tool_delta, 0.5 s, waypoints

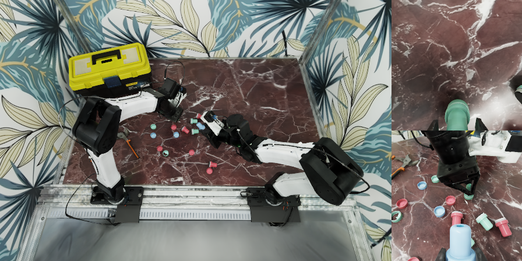R 17 763 403, -75 43 50, 55 -1 84, 24. L -111 839 516, 18 93 31, 84 2 -54, 31. Camera 879, -2 89 46, 100 2 0

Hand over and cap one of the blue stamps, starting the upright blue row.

R531498509506526492476 L520516417490509494501
